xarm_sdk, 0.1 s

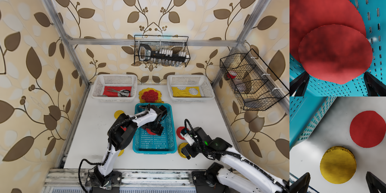R 154 -192 82, 30 22 -93, 58 -81 0, 93. L 282 19 20, -4 3 -100, -42 -91 -1, 92. Camera -99 76 900, 62 -1 -79, -1 -100 0
right.set_servo_cartesian([154.3, -191.9, 82.1, -180.0, -21.7, 35.6])
right.set_gripper_position(846)
left.set_servo_cartesian([281.7, 19.2, 20.4, -179.7, 2.7, -24.7])
left.set_gripper_position(841)

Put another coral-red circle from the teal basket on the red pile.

right.set_gripper_position(850)
left.set_servo_cartesian([282.7, 20.3, 19.2, -179.8, 3.1, -24.7])
left.set_gripper_position(799)
